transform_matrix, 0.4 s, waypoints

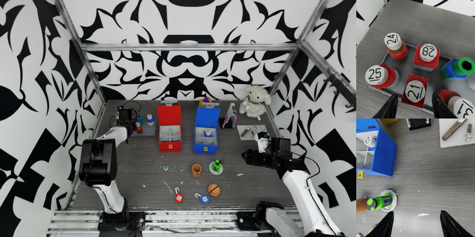R 251 -284 141, 56 23 -79, 3 -97 -26, 62. L 470 355 84, 65 25 -72, 36 -93 0, 45. Camera -128 72 892, 63 -1 -78, -1 -100 1
right matrix: 0.826 0.030 0.564 0.251 -0.121 -0.966 0.228 -0.284 0.551 -0.256 -0.794 0.141; gripper: 0.062
left matrix: 0.673 0.357 0.648 0.470 0.253 -0.934 0.251 0.355 0.695 -0.005 -0.719 0.084; gripper: 0.045

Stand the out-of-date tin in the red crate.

right matrix: 0.827 0.028 0.562 0.251 -0.121 -0.966 0.227 -0.284 0.549 -0.256 -0.796 0.141
left matrix: 0.664 0.360 0.655 0.480 0.256 -0.933 0.253 0.359 0.703 0.000 -0.712 0.077; gripper: 0.046
